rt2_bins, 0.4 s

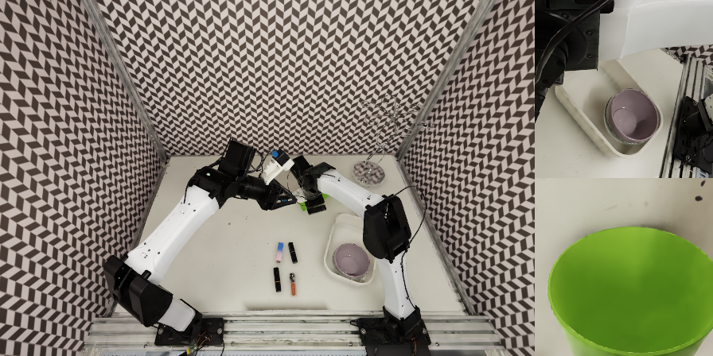R 435 -102 84, 34 -17 -92, 92 25 30, 94. L 270 6 325, 6 -86 -50, -84 -32 44, 26. Camera -110 59 876, 63 1 -77, 0 -100 -2

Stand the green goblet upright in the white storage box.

0 134 125 113 128 127 128 0 128 128 128 128 128 128 183
